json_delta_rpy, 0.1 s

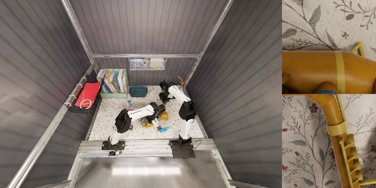R 384 -177 147, 4 5 -100, -95 -31 -5, 50. L 179 -39 111, -1 4 -100, -52 85 4, 30. Camera -125 54 897, 63 0 -77, -1 -100 -1

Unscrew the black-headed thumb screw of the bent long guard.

{"left": {"position": {"x": 0.3, "y": -0.3, "z": -1.9}, "rotation": {"roll": -0.2, "pitch": 0.0, "yaw": 0.0}}}
